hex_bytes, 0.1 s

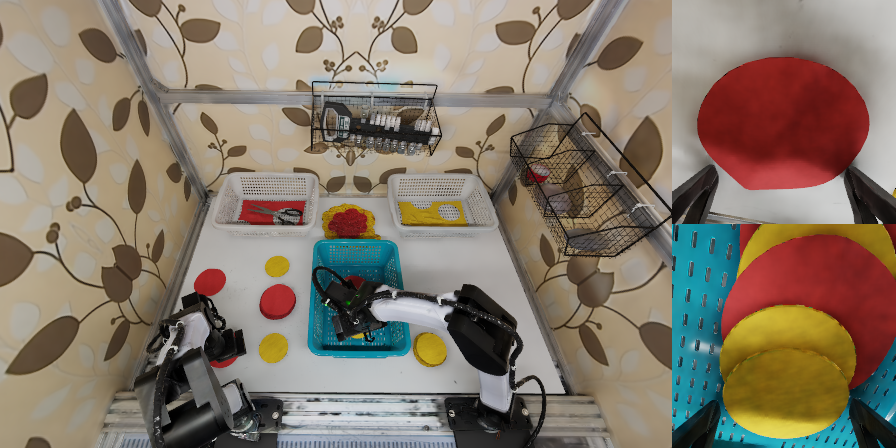R 66 878 316, 1 99 17, 95 -6 29, 93. L -303 887 231, 2 100 -5, 93 0 36, 92. Camera 900, 0 79 62, 100 0 0

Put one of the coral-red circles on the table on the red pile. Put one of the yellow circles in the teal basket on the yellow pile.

7FA80580180080080010280180280D8008008000EE
